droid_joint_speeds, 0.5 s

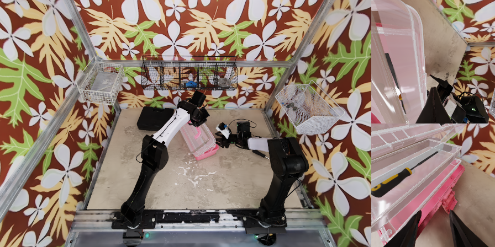R joints 7 110 57 9 -46 -34, 424 -125 83, 40 78 -49, 88 -47 -3, 50. L joints -34 137 139 -57 14 -63, 471 -53 188, 33 -49 -81, 29 -76 58, 1. Camera -108 67 878, 63 -1 -78, -1 -100 0

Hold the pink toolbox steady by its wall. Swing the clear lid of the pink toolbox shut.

[0.00, 0.04, 0.02, 0.07, -0.05, -0.01, 0.48, -0.08, 0.49, 0.77, -0.25, -0.01, -0.05, 0.98]
